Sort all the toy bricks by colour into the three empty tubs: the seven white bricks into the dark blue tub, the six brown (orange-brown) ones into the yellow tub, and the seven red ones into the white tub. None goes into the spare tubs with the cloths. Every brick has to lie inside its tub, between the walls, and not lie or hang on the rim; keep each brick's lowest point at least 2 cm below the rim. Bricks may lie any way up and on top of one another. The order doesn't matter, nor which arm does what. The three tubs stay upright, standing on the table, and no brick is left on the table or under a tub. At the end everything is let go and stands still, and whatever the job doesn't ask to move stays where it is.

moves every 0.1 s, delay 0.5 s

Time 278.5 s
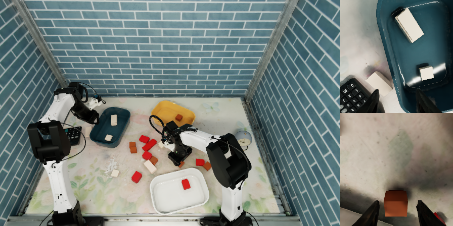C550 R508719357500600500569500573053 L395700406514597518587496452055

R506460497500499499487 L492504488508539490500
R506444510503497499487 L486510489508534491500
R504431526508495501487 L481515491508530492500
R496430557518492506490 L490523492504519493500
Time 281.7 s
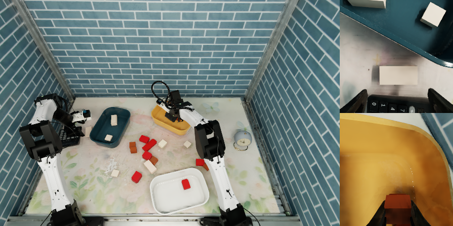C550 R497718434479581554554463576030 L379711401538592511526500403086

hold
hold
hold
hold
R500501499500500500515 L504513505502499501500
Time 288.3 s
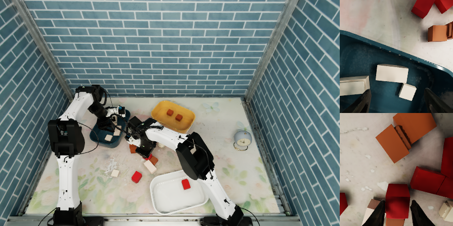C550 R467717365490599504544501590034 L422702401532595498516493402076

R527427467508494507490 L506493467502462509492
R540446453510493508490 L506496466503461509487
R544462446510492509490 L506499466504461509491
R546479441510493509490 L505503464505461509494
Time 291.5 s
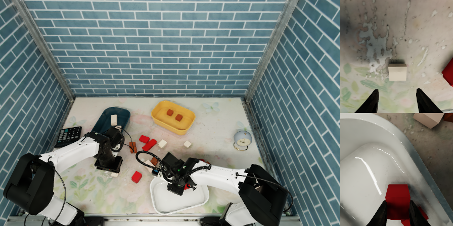C550 R501716326481597512532494595030 L431711343498600498598501479054

R510463493498500499500 L504531505501500499500
R506452498496500499500 L501527500498501501500
R502451505495499499500 L500521497497501501500
R490459520496499501500 L501512499
R483465532497499504500 L502507500
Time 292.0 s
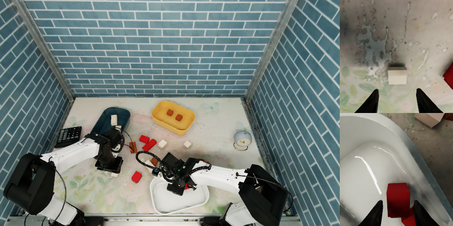C550 R502715325482598511532495595043 L431714344499600500598501479054

R472476544500499507500 L502505500
R465482553502499510500 L501505500
R463492554502499509500 L501505500
R462498555502500509500 L501505499
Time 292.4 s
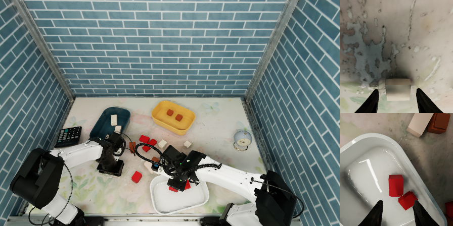C550 R501700327480597512531494595043 L431721343498600498598501479054

R463502554501500509500 L501504499499501500462
R465505553501500509500 L501502500499500500462
R467508552500500508507 L498481497499500501480
R468510551499500507507 L494462495498500502487
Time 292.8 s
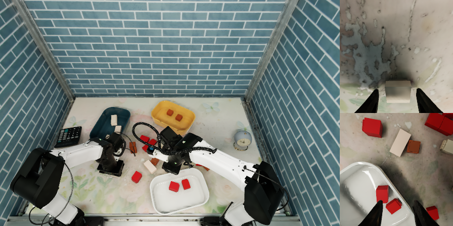C550 R495692341476596513533495594043 L431721343499600499598501479054

R468512549498500507500 L488447510498498502487
R470514547497500506500 L484438525500497502487
R471516545497500505500 L477443550505493500490
R472517544497500504500 L473451563508491499490
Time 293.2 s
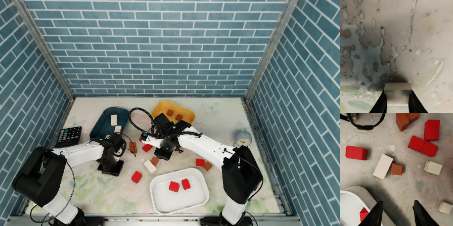C550 R485694356471595514534496594045 L431722343498600498598501479030

R471518543498500503500 L471464572510489498490
R471519543498501503500 L471472577511488497490
R477531531497500502500 L472479583513488496490
R484544519496500500500 L472482588515487495490
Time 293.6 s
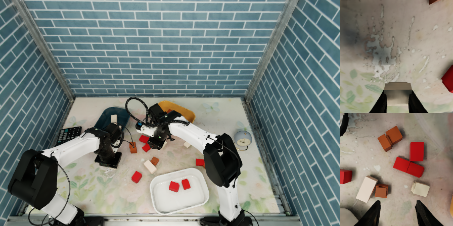C550 R476698372468594514535498593050 L429708350499600500598501481030

R494540506495500499500 L474497588516488496490
R495526505497500500500 L477509588517489496490
R495511506 L485538566511492497490
R495505507500501503500 L492561546507494497490
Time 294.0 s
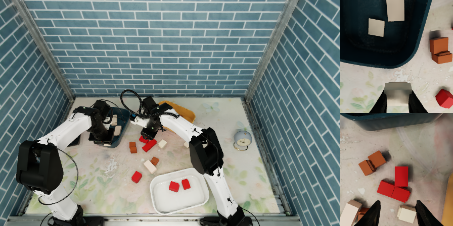C550 R466701386465592516536497593050 L420697375501599512600500496030

R495505507 L498556520501497498490
R495505507 L500544505498499499490
R495505506 L500519505
R496505504 L500503508503499499490
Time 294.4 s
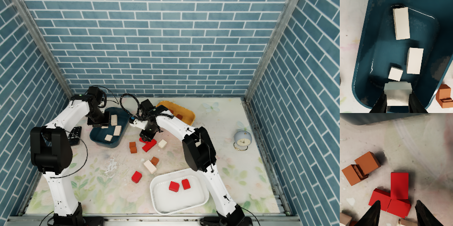C550 R465711388468594512536500593050 L412699400500597524600498508030

R499504502 L499498508503499499490
R500502501 L499498506
L499498506
L499498505
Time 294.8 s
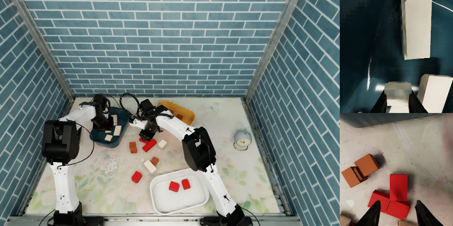C550 R464711388467594513536500593050 L410718404500598520599498511030

L500498505
L500498505
L500498504
L500498504
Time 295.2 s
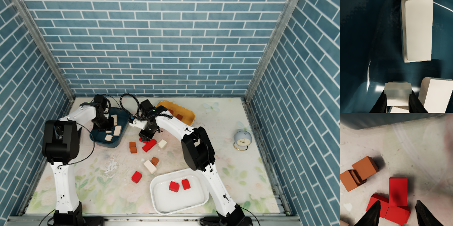C550 R464712389466593512536501593050 L410719405500598521599498510030

L499498503
L499499502
hold
hold
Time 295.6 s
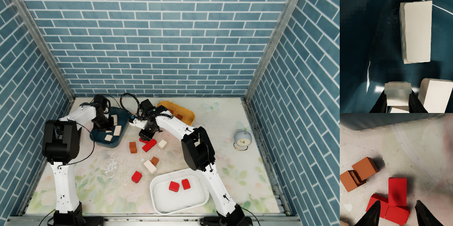C550 R464712389466593512536501593050 L410719405500598521599497511030

hold
hold
hold
R497506503501500501500 L500500499500500500515
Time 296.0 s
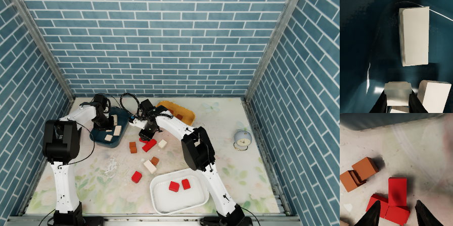C550 R464712389466593512536501593050 L410718406501597522599497511030

R494511506502500501500 L500500500500500500515
R493518505 L500500500500500500511
R494522503
R495522501500500499500
R498522499
R499521497498500498500
R500518497
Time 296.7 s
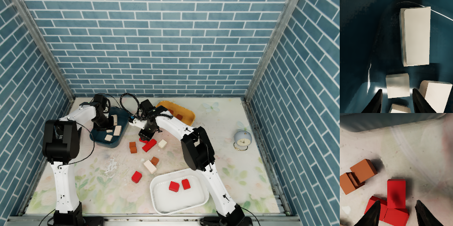C550 R463713390465593513537501593050 L410718406501597522599497511044

R501513496
R501509496
R500506497
R501505496
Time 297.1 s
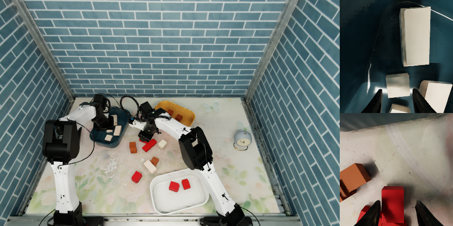C550 R462718392464592514537500593050 L410718406501597522599497511044

R501506496
R501506496
R501506496499499499466
R501504496499500499466
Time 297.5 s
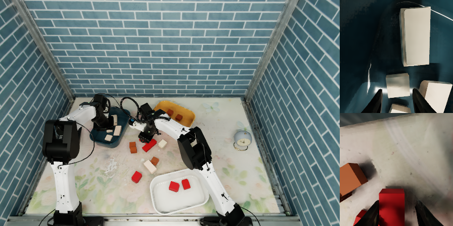C550 R462721392465593513537501593050 L410718406501597522599497511044

R502476494499501499482
R504449492499503498486
R512436477495509496486 L504477495500502499500
R518425467494514494486 L508454491501503498500
R523431453494519496490 L520442481501507497500
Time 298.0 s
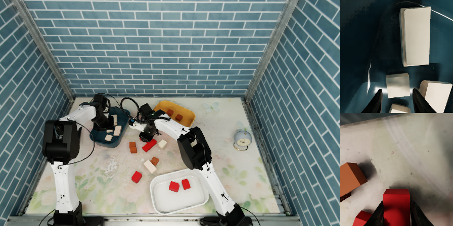C550 R462721392465593513537501593033 L410718406501597522599497511044

R525438446496523498490 L531434473501510496500
R532452434495526498490 L552437476507514496500
R534459432495529498490 L571447482512517496500
R537467430495532498490 L582462484514520496500
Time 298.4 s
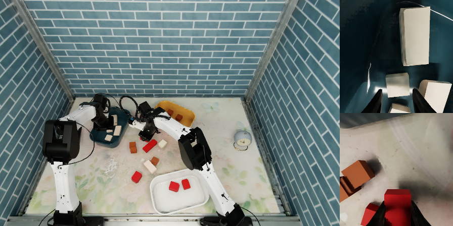C550 R463715388469594510541504591031 L411717406501598522599496511044

R538471429495533497490 L583476483514520496500
R538477429496534497490 L579487485514520496500
R538482430496534497490 L577493488515520497500
R535491432497534499490 L578498489516520497506
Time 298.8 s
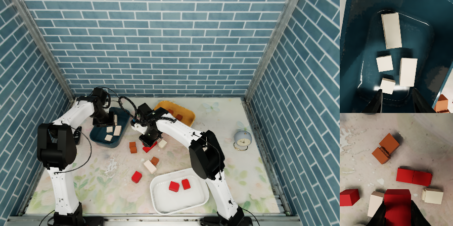C550 R470701368476597507558509581031 L419701402506596526600493503044

R532498434499533500490 L579502490517520498506
R525513440500530502490 L581496493520519497507
R518524445501527504490 L583490496521519497500
R509541464501521504490 L582493496521517497500
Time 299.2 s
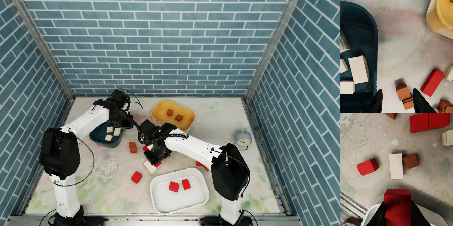C550 R481695343482598505578511561031 L446697396516593533597491479044

R500552479501515504490 L581498494519516498500
R499543496501510502490 L581499493518514498500
R502532503502505499490 L581496493517512498500
R498512506503502501490 L574498494514509498500
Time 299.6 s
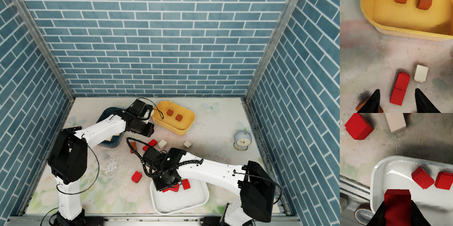C550 R490699318487599504591510540031 L473698390528588540590491457052

R497501507503501502490 L567502494511507498500
R498496507503501501490 L540517499505504500500
R500496506 L518530502501502503500
R501496505 L504524503500500503500
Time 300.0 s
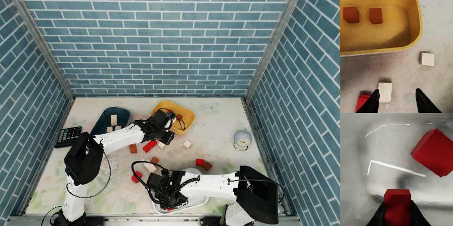C550 R496716307491600501596508528031 L499702385537582545580497441052

R501496505 L500511505
R501496505 L502496506
R501496504 L502490506504500498500
R501496503 L502490506504500498500
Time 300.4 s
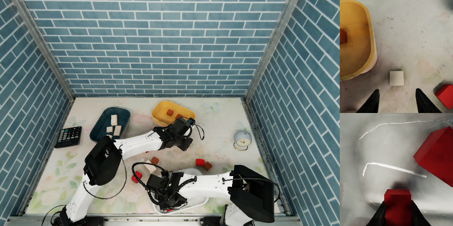C550 R495719308490599502596509527031 L518706381542578546574500433052

R500497502 L503490506504500498500
R498496502 L502491505503500499500
R497496501 L502492504
R497497501 L501493503
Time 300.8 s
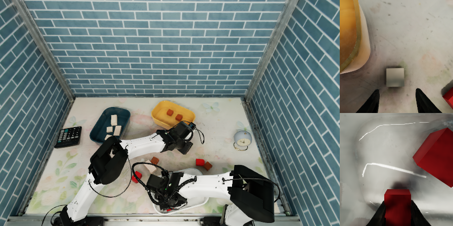C550 R495719308491600503596508527031 L518713380539581544574501433052

L501495502
L500497500
L500497500
L500498500
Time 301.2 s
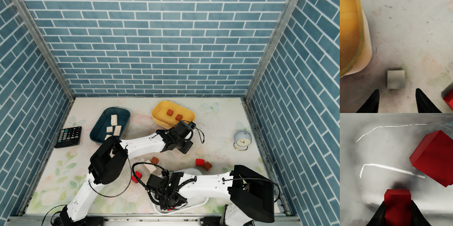C550 R495719309492600504596507527031 L519712381540580545574501433052

L500498499
hold
hold
hold
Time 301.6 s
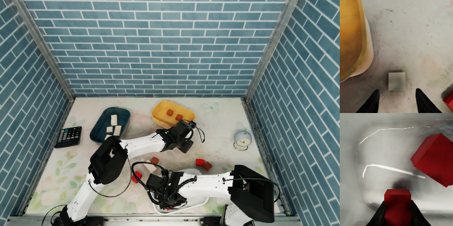C550 R495718309491600504596507527031 L519712382540579546574502433052

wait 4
R500500499500500501514 L503503502501500499500
R500500499500500501514 L506508506502500498500
R501500500500500500512 L506515506
R501502500 L506523506
R501502499 L503531504499500500500
R501502499 L500540502498500503500
R501502499 L498542500496500504500
R501502500 L497539500497500504500
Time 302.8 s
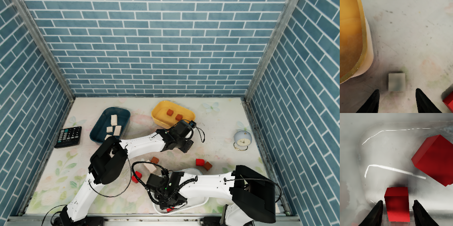C550 R495718309490599504596508527043 L519711382541578547574502433052

R501502500 L498530500497500503500
R501502500 L499524501
R501502499 L498522500
R501502499 L499522500
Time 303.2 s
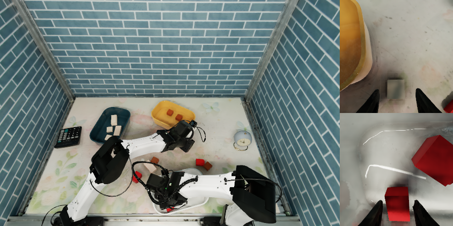C550 R495717309490599504596508527044 L521713384543576548574501433052

R501502500 L499522500
R501502500 L499522500
L498519500498500502463
L499511500499500501463
